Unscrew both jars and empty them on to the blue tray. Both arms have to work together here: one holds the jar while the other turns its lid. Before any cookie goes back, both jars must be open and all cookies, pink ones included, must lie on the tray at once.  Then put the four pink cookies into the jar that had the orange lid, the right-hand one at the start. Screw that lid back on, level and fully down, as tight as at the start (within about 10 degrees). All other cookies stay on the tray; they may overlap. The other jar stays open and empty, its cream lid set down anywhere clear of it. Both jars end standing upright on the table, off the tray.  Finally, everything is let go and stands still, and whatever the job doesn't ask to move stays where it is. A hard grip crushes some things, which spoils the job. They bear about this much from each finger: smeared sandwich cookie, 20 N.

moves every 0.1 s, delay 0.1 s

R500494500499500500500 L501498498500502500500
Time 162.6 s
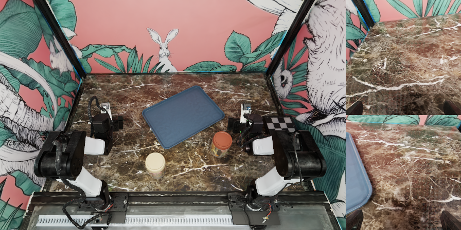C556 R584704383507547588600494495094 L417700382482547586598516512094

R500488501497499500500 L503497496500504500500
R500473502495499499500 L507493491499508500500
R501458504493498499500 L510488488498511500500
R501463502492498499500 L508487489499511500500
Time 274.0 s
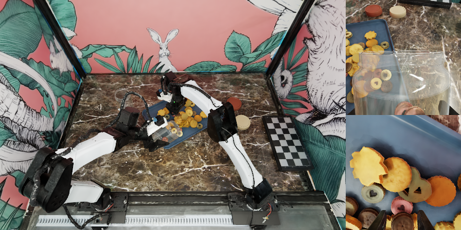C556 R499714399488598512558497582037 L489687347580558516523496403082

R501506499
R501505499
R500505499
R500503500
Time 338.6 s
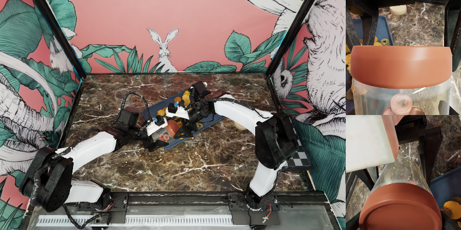C556 R494682353425564483497522597083 L488688347579560516523495403082

R500499501439550484490 L502498501
R500499501437552483490 L502498500
R500499502436553482490 L502497500
R501500503436554481490 L502497501
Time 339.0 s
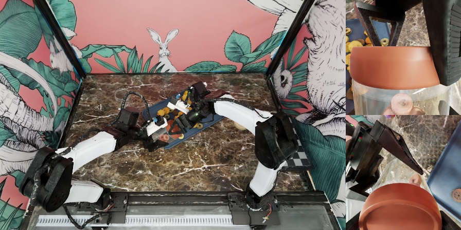C556 R496684352426564481542567562083 L488688347579560516523495403082

R501500504453540486490 L502497501
R501500504471526491490 L502497502
R502500505485515494490 L502497502
R502500505492510496490 L502497502
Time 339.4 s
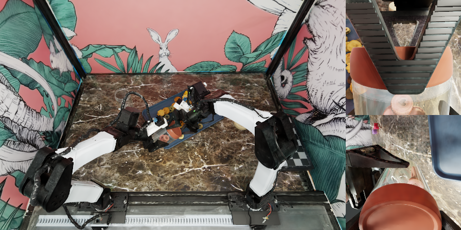C556 R497685350426564478563577514083 L488688347579560515523494403082

R502500506493510496490 L502496503503499498490
R502500506493510496490 L502496503503499498490
R502500506493510496490 L502496504503500498490
R502500506493509496490 L502496504504500499490
R502500506493509496490 L502496504504500499490
R502500506493509496490 L502496504504500499490
R502500506493509496490 L502496504504500498490
R502500506493509496490 L502496504504500499490
R502500506493509496490 L502496504504500499490
R502500506493509496490 L502496504504500499490
R502500506493509496490 L502496504504500499490
R502500506493509496490 L502496504504500499490
R502500506493509496490 L502496504504500499490
R502500506493509496490 L502496504504500499490
R502500506493509496490 L501496504504500499514
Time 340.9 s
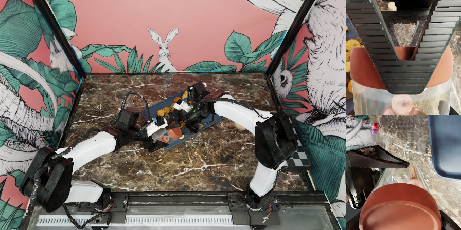C556 R497685350426564478563577513083 L488688346579560514523493403082

R502500506493509496490 L500495504504500499512
R502500506493509496490 L491489501504500499511
R506498507497507497490 L474496494499498503500
R510496507501505497490 L458505487494496507500
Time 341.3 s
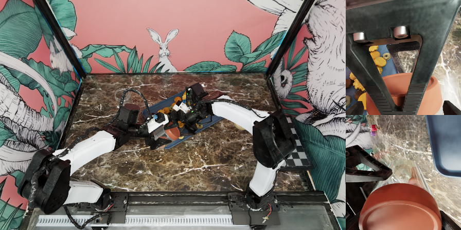C556 R495687349427564477565576504083 L491679348584551517519501402092

R511496505503502497490 L449510484490495509500
R511495503504501497490 L450515482487496510500
R518494502504500494490 L451517478485497510500
R525493500506500492490 L451518475484498510500
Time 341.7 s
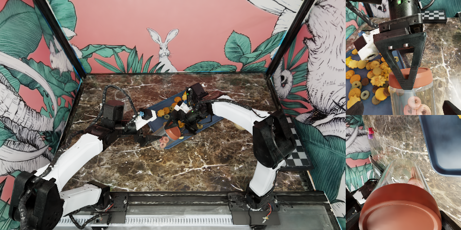C556 R497688350428566478567574501083 L481669348585548522521508403092

R528492499507499491490 L453519473483498510500
R537489498510498487490 L458519472483499509500
R546488496511497483490 L463520470482499508500
R543488496510497484490 L471524472481499507500
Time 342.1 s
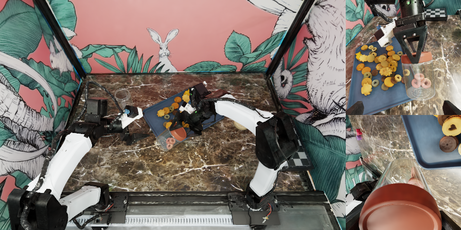C556 R504689349436574479575566501083 L469663347583550524522510403092

R546488496510497482490 L480528473481499506500
R550490494510496480490 L487530476482499505500
R545491494509496482490 L489531479482498505500
R549492493509496480490 L489529483483497505500
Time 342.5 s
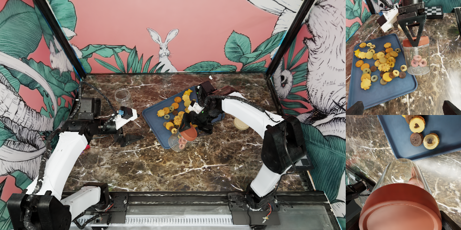C556 R516688348449584484585552504083 L466662344583551522520509402092

R552494493509496478490 L490529484483497505500
R547495493509496481490 L489528485483496505500
R550498493508496479490 L491527486484497505500
R554503490508496477490 L493525487486497504500
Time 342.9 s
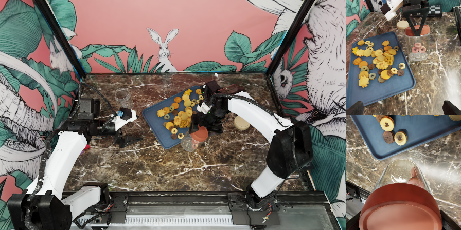C556 R528687348464593490593536507083 L464664343583552521520507402092

R550505489506496479490 L496521488488498504500
R552507489505496478490 L497514490491499503500
R554507490506496477490 L498506494495499501500
R546505491505496480490 L499503497497500500500
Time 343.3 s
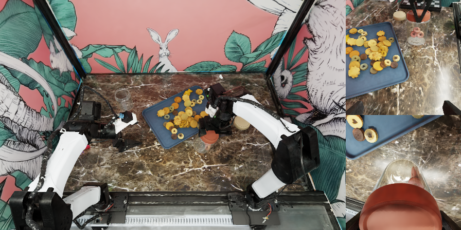C556 R540690346482598494598519509083 L463669341580557517522498402092

R543508491504496482490
R538510494504496484490
R532515494503496487490
R524516497503496490490
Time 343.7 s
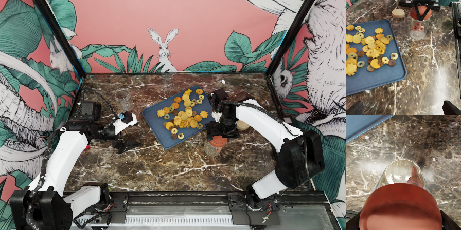C556 R548693344495600496599506510083 L463670340580558516522495403092

R516511500504496494490
R513507501504496496490
R512506501503497495490
R512506501502497495490
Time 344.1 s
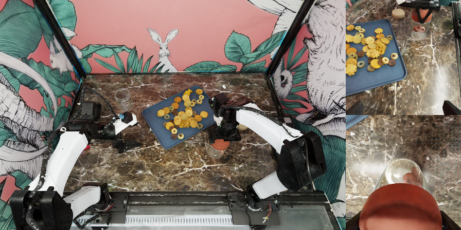C556 R552697343499600497599501510083 L463670340580558516522496403092

R512506502501497495490
R512506502501497495490
R512505502501497495514
R512503502501497495511 L501498500
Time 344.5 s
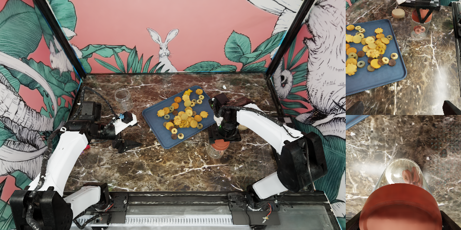C556 R552697343499600498599501510083 L463670340580558516522496403092

R511493502501497495510
R510480499500497495500
R509471498499497496500
R508466497499497497500
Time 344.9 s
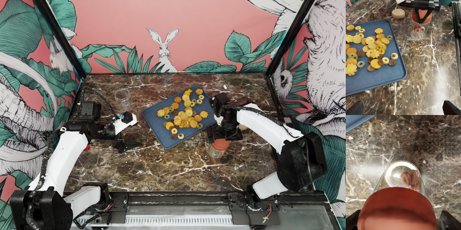C556 R553696345500600501599500511093 L463670340580558516522496403092

R508469494498498497500
R509474491497498496500
R510478490497498496500
R509480490497498496500
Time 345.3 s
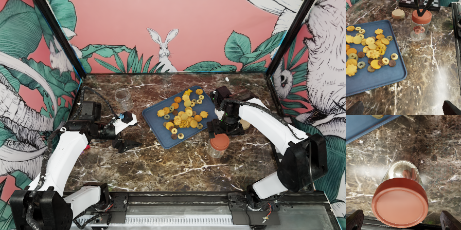C556 R552688346500600502599499511093 L463670340580557516522496403092

R509482491497498497500
R508482492498498497500
R508483493498498497500
R507483493498498497500
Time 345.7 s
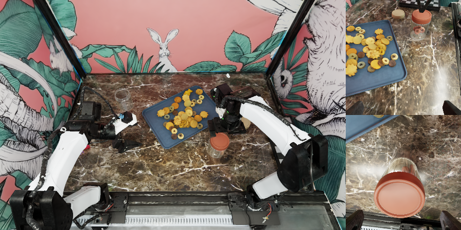C556 R553685345501600501599499511093 L463670340580557516522496403092

R507485493498498497500
R507488493498498497500
R508492493497498497500
R508493493498498497500
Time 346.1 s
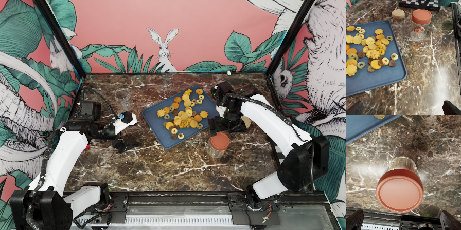C556 R553683345501600501599499511093 L463670340580557516522496403092

R507493494498498498500
R506493494498498498500
R506493495
R505495497
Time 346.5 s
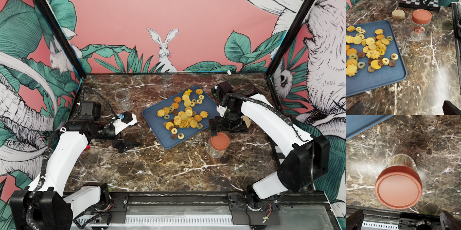C556 R554682344502600500599498512093 L463670340580557516522496403092

R504498498
R502499499
hold
hold
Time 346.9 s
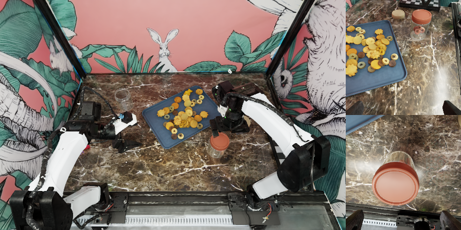C556 R555681344503600498599497513093 L463670340580557516522496403092

hold
hold
hold
hold
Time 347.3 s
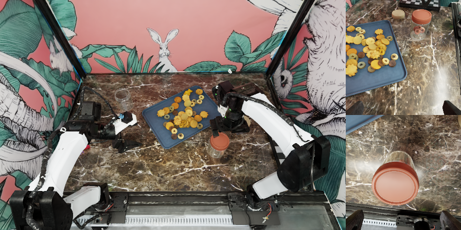C556 R555681344503600498599497513093 L463670340580557516522496403092

hold
hold
hold
hold
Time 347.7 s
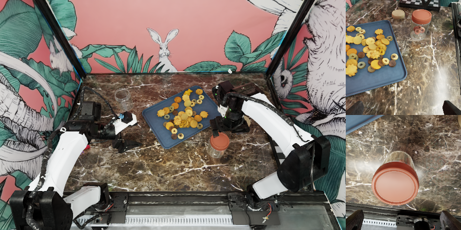C556 R555681344503600498599497513093 L463670340580557516522496403092

hold
hold
hold
hold
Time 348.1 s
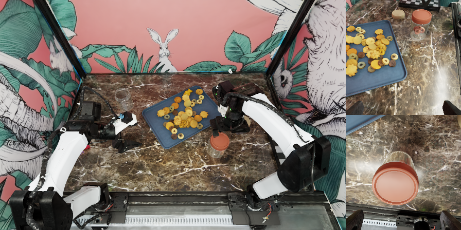C556 R555681344503600499599497513093 L463670340580557516522496403092

done
